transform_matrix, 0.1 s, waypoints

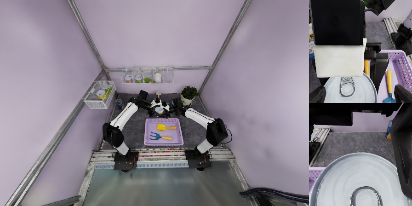R 305 11 219, 1 93 -36, 100 -2 -2, 74. L 292 20 271, -4 -86 -51, -100 3 3, 88. Camera -121 59 877, 63 -1 -77, -2 -100 -1
right matrix: 0.022 1.000 0.014 0.305 0.360 -0.021 0.933 0.011 0.933 -0.015 -0.360 0.219; gripper: 0.074
left matrix: 0.005 -0.999 -0.043 0.292 -0.513 0.034 -0.857 0.020 0.858 0.027 -0.513 0.271; gripper: 0.088

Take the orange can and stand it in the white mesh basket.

right matrix: 0.016 1.000 0.006 0.303 0.357 -0.011 0.934 0.013 0.934 -0.013 -0.357 0.220; gripper: 0.060
left matrix: 0.019 -1.000 -0.014 0.301 -0.535 0.001 -0.845 0.021 0.845 0.024 -0.535 0.260; gripper: 0.089
